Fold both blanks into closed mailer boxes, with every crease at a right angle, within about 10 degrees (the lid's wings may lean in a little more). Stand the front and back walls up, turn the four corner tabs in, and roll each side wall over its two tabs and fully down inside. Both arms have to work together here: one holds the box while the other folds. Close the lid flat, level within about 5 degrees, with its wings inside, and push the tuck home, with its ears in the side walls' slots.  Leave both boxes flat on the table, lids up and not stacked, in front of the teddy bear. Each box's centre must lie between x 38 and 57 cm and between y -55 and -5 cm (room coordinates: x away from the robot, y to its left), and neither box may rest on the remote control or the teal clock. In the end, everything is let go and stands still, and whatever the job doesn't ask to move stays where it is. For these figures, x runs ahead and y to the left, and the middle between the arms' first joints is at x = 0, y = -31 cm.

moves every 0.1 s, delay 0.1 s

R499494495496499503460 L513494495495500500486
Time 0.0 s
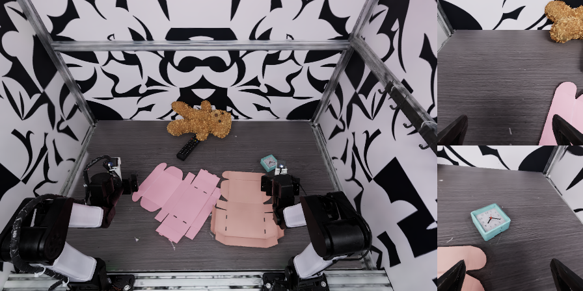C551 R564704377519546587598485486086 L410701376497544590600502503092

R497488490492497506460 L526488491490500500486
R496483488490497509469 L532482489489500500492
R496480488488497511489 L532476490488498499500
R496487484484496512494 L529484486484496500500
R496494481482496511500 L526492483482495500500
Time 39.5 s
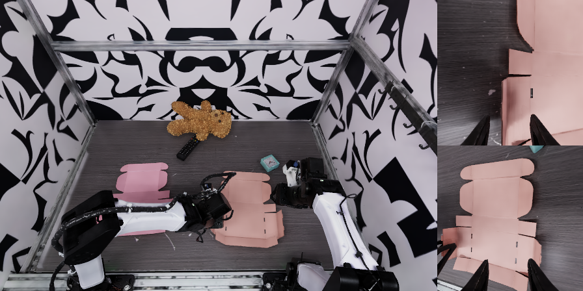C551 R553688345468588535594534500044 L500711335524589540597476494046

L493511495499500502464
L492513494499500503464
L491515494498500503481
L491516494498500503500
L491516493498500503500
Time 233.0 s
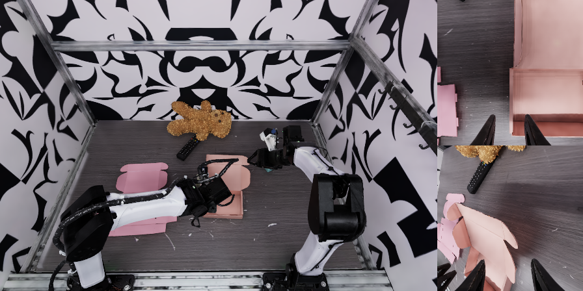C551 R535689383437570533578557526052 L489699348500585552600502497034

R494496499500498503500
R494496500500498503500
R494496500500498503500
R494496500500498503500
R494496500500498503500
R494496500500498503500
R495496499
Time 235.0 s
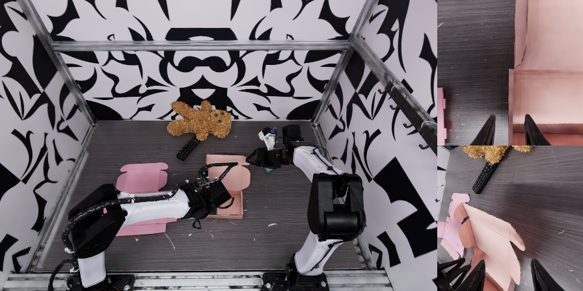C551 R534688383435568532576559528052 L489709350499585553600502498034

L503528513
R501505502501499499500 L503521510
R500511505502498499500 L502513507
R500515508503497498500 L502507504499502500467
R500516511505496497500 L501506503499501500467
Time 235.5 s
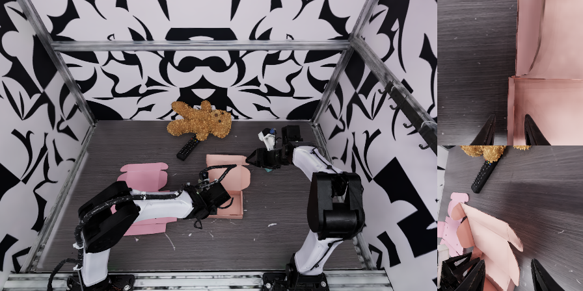C551 R534691384435569531576559528052 L490713352500584554600501498010

R500516512507495497500 L500507502498501500486
R501514513508495497500 L499507501
R501509511507496497500 L499508501
R501503508506498498500 L499508501
R501499506506498498500 L499508501
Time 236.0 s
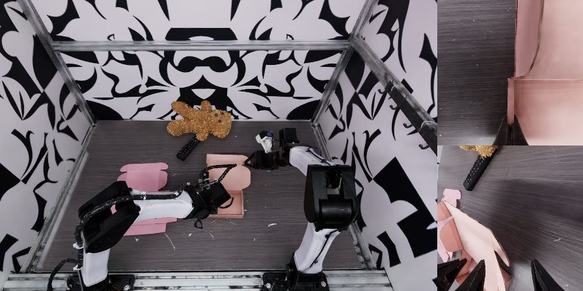C551 R533696386435569530576557532052 L490713353500584554600501498004

R501498505505499498500 L499508501
R495498503504499498500 L498508501
R488498503504499499500 L499508501
R483498503503499499500 L499507501
R484498503503501498500 L498508501
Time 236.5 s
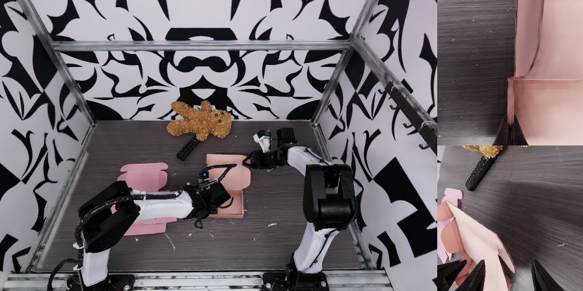C551 R529696386433568530574557536052 L490713353500584554600501498004

R490499503502502498500 L498508501
R498500504502503498500 L498508501
R504501504502503497500 L498507501
R505499502502506493500 L498507501
R503497500502508490500 L498507500
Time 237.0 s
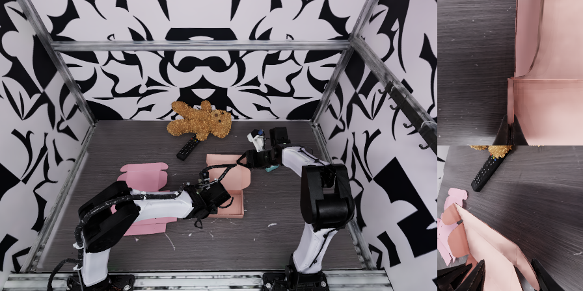C551 R525696387434569530575556534052 L490713353501584554600501498004

R503496499502507491500 L498507500
R504491498503508490500 L498507500
R507491497503509488500 L498507500
R507493496502509489500 L498507500
R507496496501507492500 L498507500
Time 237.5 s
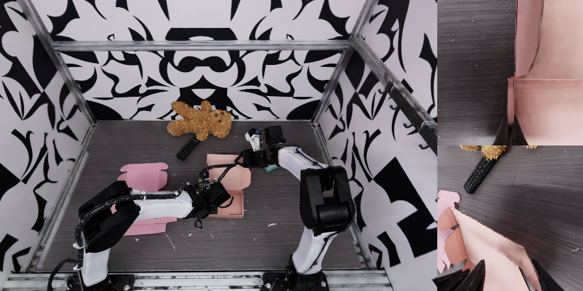C551 R523694386442574534581549532052 L490713353501584554600501498004

R509499497501505494500 L498507500
R510500498501508491484 L498507500
R509500498501510487484 L498507500
R508498498501512484491 L498507499
R509496498502513483500 L498507499
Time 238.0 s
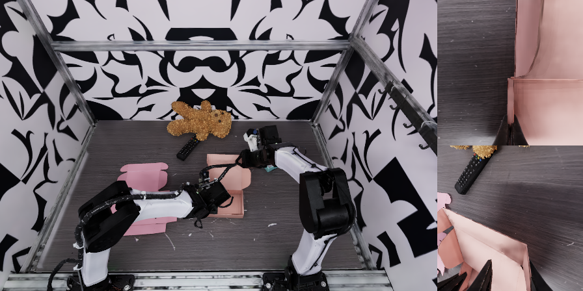C551 R523695385453581536588540525036 L490713353501584554600500497004

R512494500502514483500 L498507499
R512492502503514483500 L498507499
R513491505503515482500 L498507499
R514491505503516481500 L498507499
R515491506504516481500 L498507499
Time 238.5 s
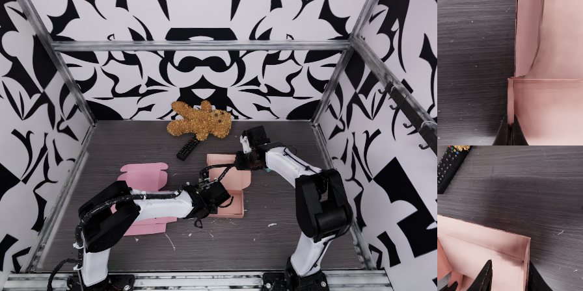C551 R523695385473588540596523514036 L490713353501584554600500497004

R516494505503516480500 L498507499
R517499505502517480500 L498507499
R517502504501517480500 L498507499
R518503503501514484500 L498507499
R518501502502510488500 L498507499
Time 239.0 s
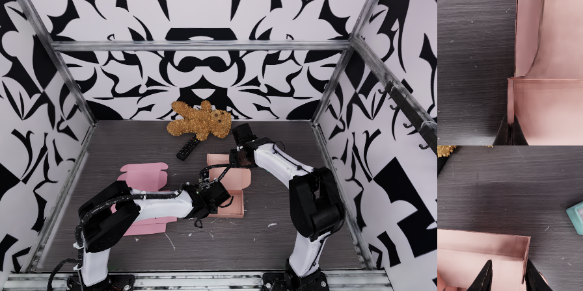C551 R523695385493590543600506502036 L490713353501584554600500497004

R517499503502508492500 L498507499
R514497504503506494500 L498507499
R512497504503505495500 L498507499
R511497504503504495500 L498507498
R511497504503503495500 L498507498
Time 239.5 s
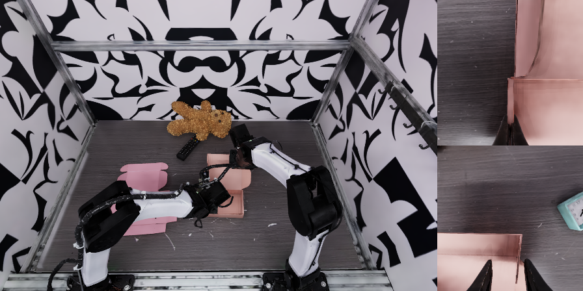C551 R524695385497590543600504499036 L490713353501584554600500497004

R510498504502503495500 L498507498
R510498504502503495500 L498507498
R510497504502503495500 L498507498
R510498504503503495500 L498507498
R510498503503503496500 L498507498
R510498504503503496500 L498507498
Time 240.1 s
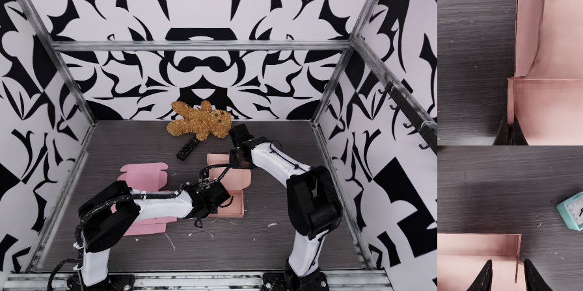C551 R524695385497590542600504499036 L490713353501584554600500497004

R510498503503503496500 L498507498
R510498503503503496500 L498507498
R510498503503503496500 L498507498
R510498503503503496500 L498507498
R510498503503503496500 L498507498
R509499503502503496500 L498507498
R507499502502502497500 L498507498
R504499501 L498507498
R503499501 L498507498
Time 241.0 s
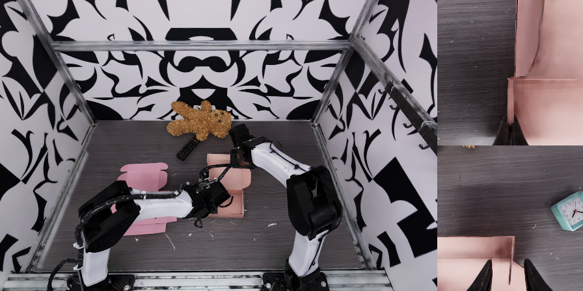C551 R526695386501590544600500497036 L490713353501584554600500497004

R502500501 L498507498
R502500501 L498507498
R502500500 L498507498
R502500501500501500484 L498506499
R503499501500501499484 L498505498
R503499501500502499491 L498504498
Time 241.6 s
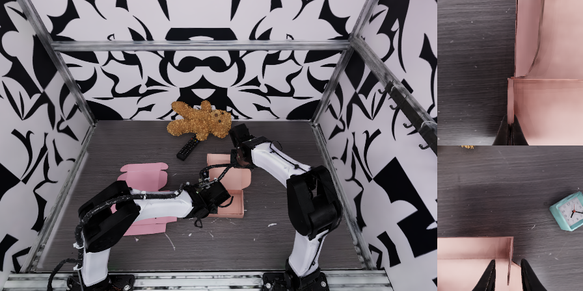C551 R526695386501590544600500497021 L490713353501584554600500497004

R503499501 L498503498
R503499501 L498503498
R503499501499502499500 L498503498
R502499501499502499480 L498503498
R502499501499501499480 L498503498
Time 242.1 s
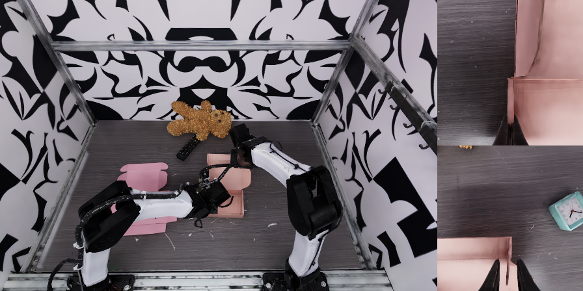C551 R527694386502590544600499496007 L490713353501584554600500497004

R502499501500501499493 L498503498
L498503498
L498503498
L498503498
R501500502 L498503498
L498503498
L498503498
L498503498
L498503498
L498503498
L498503498
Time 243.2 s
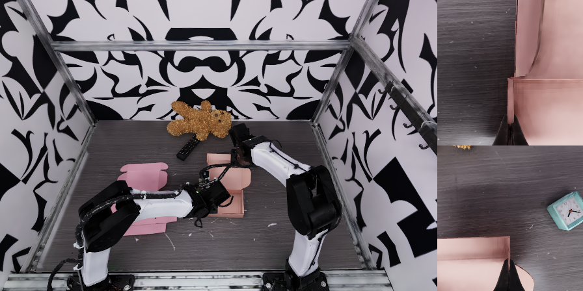C551 R527694386503590544600499496000 L490713354501584554600500497005

L498503498
L498503498
L498503497
L498503497
L498503497
L498503497
L498503497
R500499500500500500532 L498503497
R500499500500500500532 L498503497
R500500500500500500521 L498503497
L498503497
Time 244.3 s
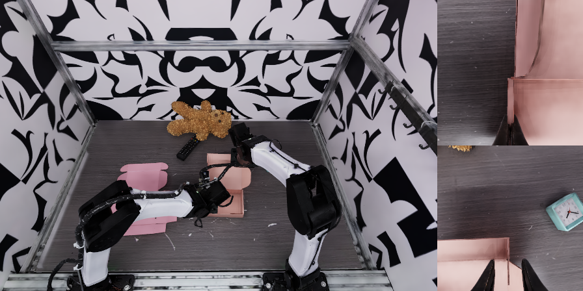C551 R527694387504589545600498495031 L490713354501584554600500497004

R500502498 L498503497
R499502498 L498503497
R499502498 L498503497
R499502498 L498503497
R499491493 L498503497
R498481487 L498503497
R498471483 L498503497
R497462480 L498503497
